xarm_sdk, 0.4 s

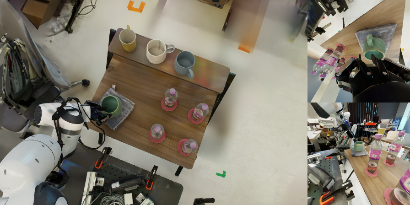R 511 206 142, 39 -45 -80, 49 84 -22, 44. Camera 391 -90 1264, 22 10 -97, 40 -91 0
arm.set_servo_cartesian([510.7, 206.2, 142.2, -164.4, 33.5, 158.4])
arm.set_gripper_position(425)

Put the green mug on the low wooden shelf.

arm.set_servo_cartesian([517.8, 197.3, 126.6, -164.5, 33.4, 158.4])
arm.set_gripper_position(422)
